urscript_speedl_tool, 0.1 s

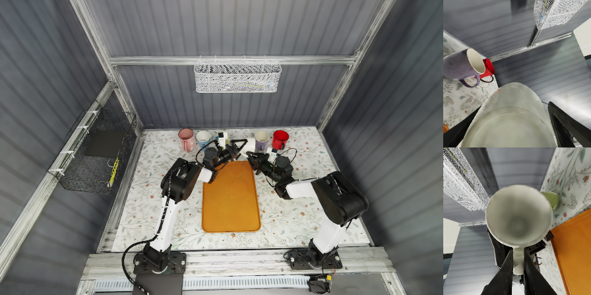R 122 722 539, -68 7 73, -2 99 -11, 12. L 104 724 599, 87 -17 47, -1 -95 -32, 90. Camera 901, -1 78 63, 100 1 0

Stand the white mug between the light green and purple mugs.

speedl(in_tool([0.037, -0.031, -0.017, 0.02, 0.02, -0.01]), a=5) # right
rq_move(255) # right
speedl(in_tool([0.015, -0.003, -0.080, 0.00, 0.00, 0.00]), a=5) # left
rq_move(0) # left
